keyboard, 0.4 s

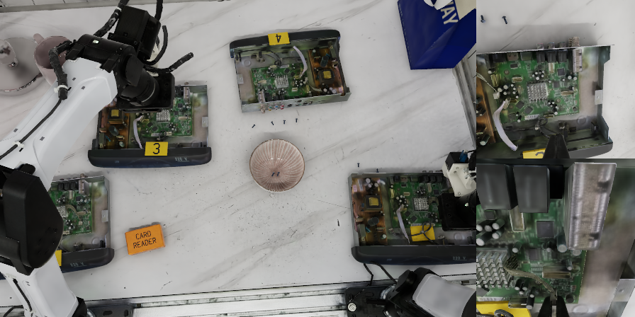R 419 802 140, 0 100 -2, 100 0 1, 4. L -157 722 360, 14 97 20, 99 -14 -4, 0. Camera 833, 0 95 32, 100 0 0

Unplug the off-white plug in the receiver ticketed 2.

R> w1 x4 L> a40 f30 w20 k7 q3 j3
